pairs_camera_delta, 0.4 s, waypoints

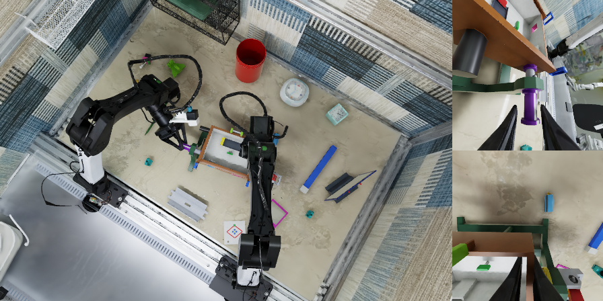R 100 0 1079, 6 -2 100, 95 31 -5, 17. L -151 -23 1102, 51 79 33, -23 50 -84, 35. Camera 1189, 0 -18 -98

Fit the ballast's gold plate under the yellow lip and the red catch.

R: position x=+0 y=+0 z=+0 grip=-1 | L: position x=-4 y=+2 z=+0 rotation rx=+0.2 ry=-0.8 rz=+0.7 grip=-1
